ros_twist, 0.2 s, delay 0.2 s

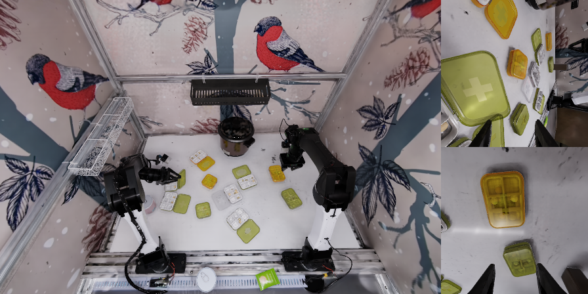R 379 -283 124, -2 -1 -100, 6 -100 1, 42. L 352 275 94, 14 -84 -52, -17 -54 83, 42. Camera -118 50 887, 65 0 -76, -1 -100 -1

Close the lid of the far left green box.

right_twist: {linear: {x: 0.000, y: 0.000, z: 0.000}, angular: {x: 0.00, y: 0.00, z: 0.00}}
right_gripper: {position: 0.042}
left_twist: {linear: {x: 0.034, y: -0.002, z: 0.013}, angular: {x: 1.12, y: 0.11, z: 0.12}}
left_gripper: {position: 0.042}
